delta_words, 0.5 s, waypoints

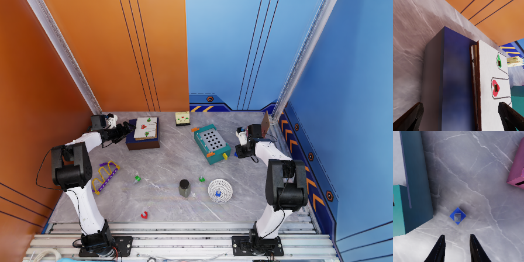R 234 809 553, -13 87 47, 96 0 28, 29. L -379 789 673, 45 60 66, 76 -65 8, 91. Camera 879, 0 76 65, 100 0 0

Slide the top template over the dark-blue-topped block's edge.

R right 1 tipaway 0 open 1 L right 2 down 18 tipright 1 open 1
